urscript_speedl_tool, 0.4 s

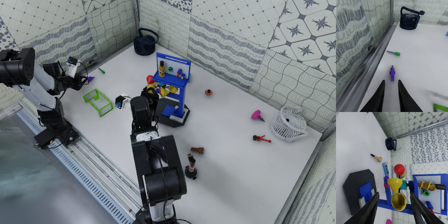R -71 670 601, 8 23 97, 24 -95 21, 59. L -427 805 847, 39 48 78, 90 -1 -44, 25. Camera 856, 0 79 62, 100 0 0

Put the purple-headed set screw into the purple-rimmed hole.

speedl(in_tool([0.000, 0.000, 0.000, 0.00, 0.00, 0.00]), a=5) # right
rq_move(82) # right
speedl(in_tool([-0.010, -0.002, -0.003, 0.02, -0.02, -0.03]), a=5) # left
rq_move(184) # left
